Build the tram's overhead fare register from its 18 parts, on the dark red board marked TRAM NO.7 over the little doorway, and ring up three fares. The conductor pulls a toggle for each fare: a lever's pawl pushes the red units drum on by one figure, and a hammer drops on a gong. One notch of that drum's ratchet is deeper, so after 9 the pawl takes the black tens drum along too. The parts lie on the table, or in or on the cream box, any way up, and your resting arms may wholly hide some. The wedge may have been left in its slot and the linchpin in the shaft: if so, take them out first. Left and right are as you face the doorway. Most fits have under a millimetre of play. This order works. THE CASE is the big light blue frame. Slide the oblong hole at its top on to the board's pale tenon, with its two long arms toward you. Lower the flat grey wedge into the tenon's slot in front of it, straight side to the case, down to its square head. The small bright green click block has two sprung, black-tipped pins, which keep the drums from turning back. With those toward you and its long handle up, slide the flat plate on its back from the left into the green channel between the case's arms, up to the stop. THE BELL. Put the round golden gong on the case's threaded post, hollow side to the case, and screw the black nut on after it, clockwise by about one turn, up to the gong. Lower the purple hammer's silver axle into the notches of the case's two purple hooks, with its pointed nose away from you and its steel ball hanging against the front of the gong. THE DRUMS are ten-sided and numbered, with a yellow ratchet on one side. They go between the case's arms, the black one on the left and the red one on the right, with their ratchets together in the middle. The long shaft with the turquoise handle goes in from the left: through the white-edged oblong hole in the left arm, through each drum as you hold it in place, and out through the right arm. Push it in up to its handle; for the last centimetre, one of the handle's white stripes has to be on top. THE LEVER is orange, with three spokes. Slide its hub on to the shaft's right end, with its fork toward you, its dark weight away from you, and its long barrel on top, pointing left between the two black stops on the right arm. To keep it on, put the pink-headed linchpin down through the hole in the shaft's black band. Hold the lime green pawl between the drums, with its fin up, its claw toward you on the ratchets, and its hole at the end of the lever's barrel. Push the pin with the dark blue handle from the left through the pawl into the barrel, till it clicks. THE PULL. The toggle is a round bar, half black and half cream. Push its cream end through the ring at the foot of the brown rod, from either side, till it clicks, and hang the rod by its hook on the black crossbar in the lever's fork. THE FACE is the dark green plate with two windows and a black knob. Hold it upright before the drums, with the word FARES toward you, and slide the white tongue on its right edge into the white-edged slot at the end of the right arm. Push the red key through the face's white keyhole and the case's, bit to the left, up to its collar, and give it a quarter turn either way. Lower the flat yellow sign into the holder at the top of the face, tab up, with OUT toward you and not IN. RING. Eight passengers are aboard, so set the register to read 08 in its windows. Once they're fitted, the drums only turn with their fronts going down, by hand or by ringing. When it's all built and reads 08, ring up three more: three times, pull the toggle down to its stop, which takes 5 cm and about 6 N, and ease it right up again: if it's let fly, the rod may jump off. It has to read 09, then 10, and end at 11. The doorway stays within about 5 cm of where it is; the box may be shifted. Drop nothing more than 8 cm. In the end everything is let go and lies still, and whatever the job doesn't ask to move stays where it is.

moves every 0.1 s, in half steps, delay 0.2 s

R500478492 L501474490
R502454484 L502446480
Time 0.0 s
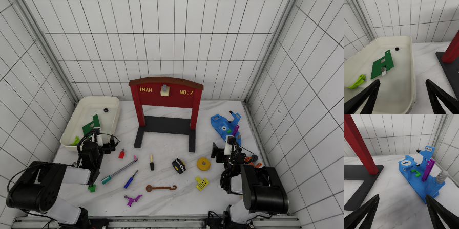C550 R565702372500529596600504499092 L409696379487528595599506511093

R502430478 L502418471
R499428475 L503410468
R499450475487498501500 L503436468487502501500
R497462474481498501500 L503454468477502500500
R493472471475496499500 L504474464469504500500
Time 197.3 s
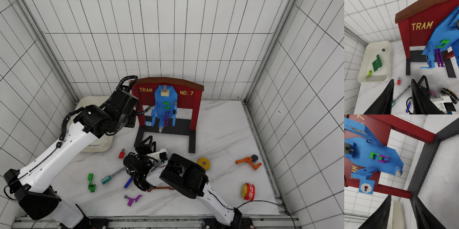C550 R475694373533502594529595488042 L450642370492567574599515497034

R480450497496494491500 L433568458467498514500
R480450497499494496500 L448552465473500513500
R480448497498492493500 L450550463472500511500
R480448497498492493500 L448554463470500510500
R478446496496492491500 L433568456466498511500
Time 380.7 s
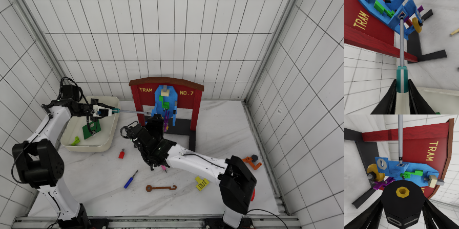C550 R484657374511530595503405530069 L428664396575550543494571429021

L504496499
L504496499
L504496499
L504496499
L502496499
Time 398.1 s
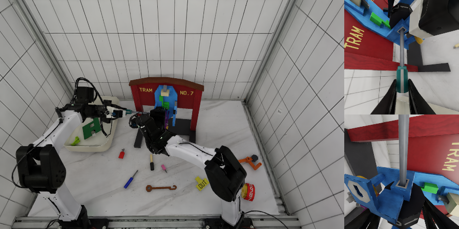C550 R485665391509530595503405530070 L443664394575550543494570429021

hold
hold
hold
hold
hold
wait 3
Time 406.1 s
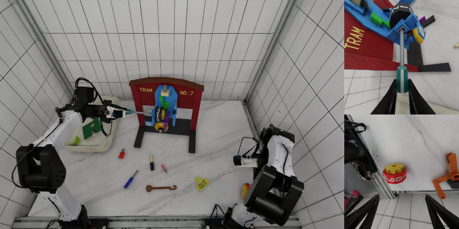C550 R591694324501598479529520593091 L443664394575550544494570429021

R462512473484498519500
R465508469487498517500
R465504469487500515500
R465504469489500516500
R467504470489500516500
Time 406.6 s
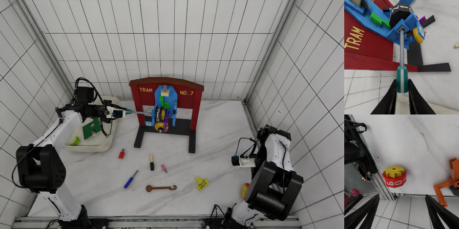C550 R590697325500597475526524593091 L443664394575550544494570429021

R467504470489500516500
R470500473490500514500
R477496479491500510500
R486494484494500507500
R493496490
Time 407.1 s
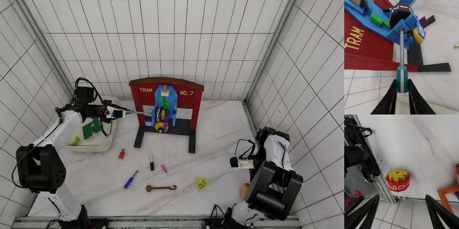C550 R587698323495596472525528593091 L443664394575550544494570429021

R498496493
hold
hold
hold
hold
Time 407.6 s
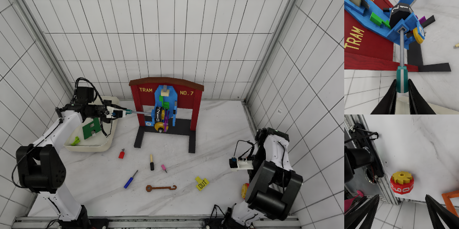C550 R585697321492595470525531592091 L443664394575550544494570429021

hold
hold
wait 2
R503510497502500501494
R504520493502500501494
R505530489
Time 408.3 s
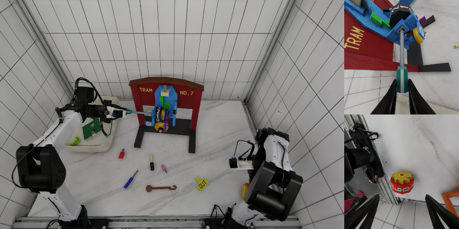C550 R585697321493595470524531592090 L443664394575550544494570429021

R508534492
R509534498507500498500
R508534502507500498500
R509532505507500496500
R509534505505500495500
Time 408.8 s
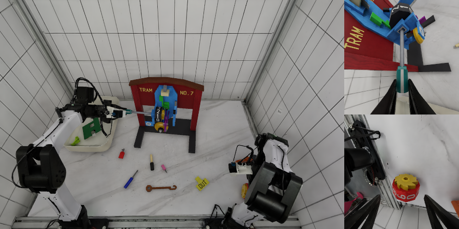C550 R585702317491594468524533591086 L443664394575550544494570429021

R509534505505502495500
R510532503505502495500
R509524505505500497500
R509522507505500497500
R509522507505500497500
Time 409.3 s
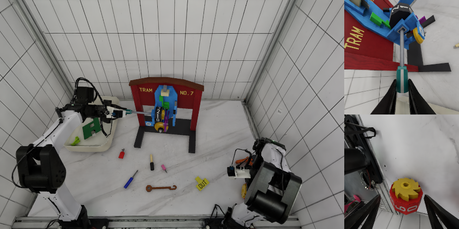C550 R584708316491595469524532591086 L443664394575550544494570429021

R508524502
R508520502
R507520504
R507520504
R507518504
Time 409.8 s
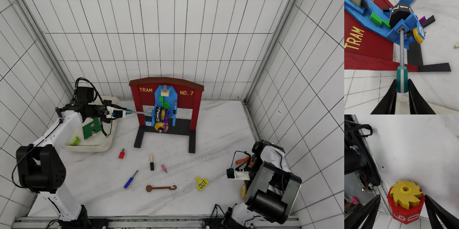C550 R584710315491595470524532592086 L443664394575550544494570429021

R509514507
R509510507
R507508506
R507508504
R507508504
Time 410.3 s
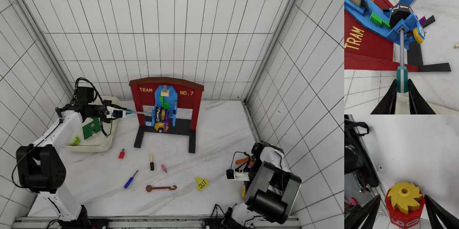C550 R584712315491595471524531592086 L443664394575550544494570429021

R506508502
R504506501
R500504500
R500502500
hold
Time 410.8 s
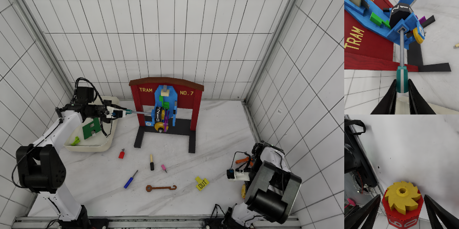C550 R585713316492596472525529592086 L443664394575550544494570429021

hold
hold
R501500498498500499460
R501500498498500499460
R501500498500500500460
R500500500501500498460
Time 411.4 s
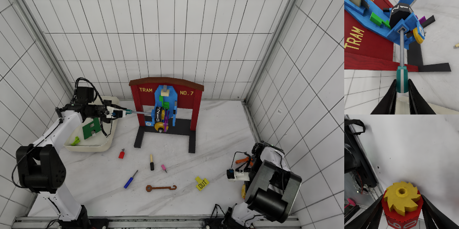C550 R585713316492595471525530592069 L443664394575550543494570429021

R500500500501500498460
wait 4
R500484500
R500470500
R499450504
R496432507501498496490
R489420530504494485490
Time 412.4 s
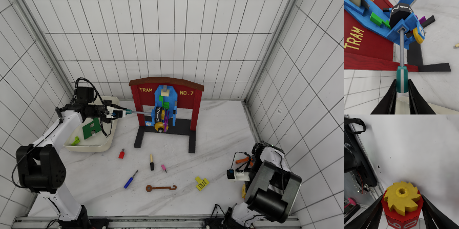C550 R585712315492595471525530592069 L443664394575550543494570429021

R479418544505490476490
R464418563509488467490
R459420574515492463490
R446416581523496461490
R439414585532500461490
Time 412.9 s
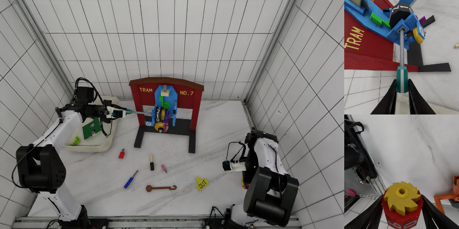C550 R582700326507597477518522596069 L443664394575550543494570429021

R440420573533504470490
R445430557531506478490
R451438549530508481490
R468454535522508487490
R461456535524506490490
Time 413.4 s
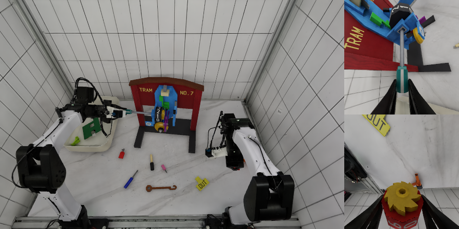C550 R568687340526597495511502599069 L443664394575550543494570429021

R454454537523506492490
R442448546527502493490
R451456540524502496490
R453458535525504499490
R447454533525504499490
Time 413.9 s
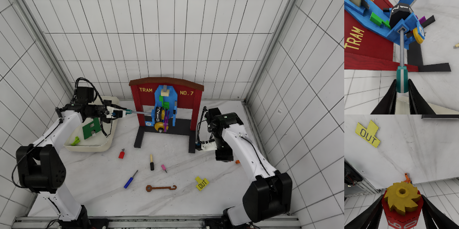C550 R557679348532594510509486599069 L443664394575550543494570429021

R431446539529502500490
R445456534527502501490
R446458529526504503490
R442456528526504505490
R426446533531502507490
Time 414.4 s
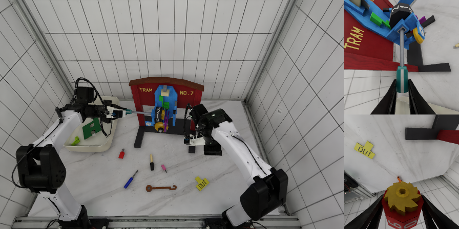C550 R546672352531592523507474596069 L443664394575550543494570429021

R438454528527502508490
R440456523525504507490
R436454522526504509490
R423448524530504512490
R436456520526502511490
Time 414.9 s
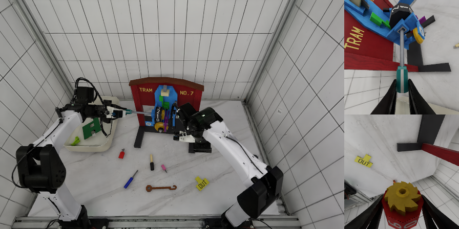C550 R534666355528589535506462592069 L443664394575550543494570429021

R439456518525504513490
R433454517525504513490
R417448516529502516490
R431456516525502515490
R436458513524504517490
